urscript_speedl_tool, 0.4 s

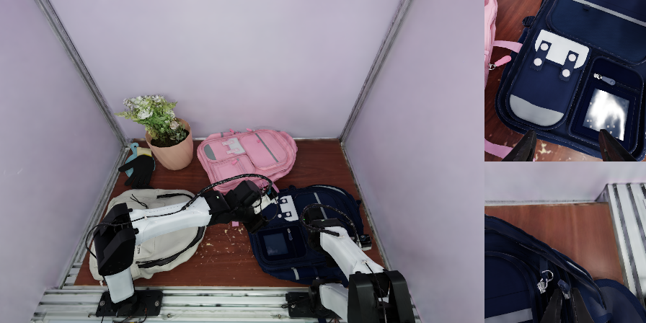R 342 809 257, 71 71 -1, -1 0 -100, 7. L 55 736 368, 55 79 28, 48 -2 -88, 57. Camera 876, -1 77 64, 100 1 0

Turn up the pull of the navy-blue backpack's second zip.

speedl(in_tool([0.000, -0.001, 0.000, 0.00, 0.00, 0.00]), a=5) # right
rq_move(255) # right
speedl(in_tool([-0.026, 0.046, 0.110, -0.08, 0.01, 0.13]), a=5) # left
rq_move(89) # left
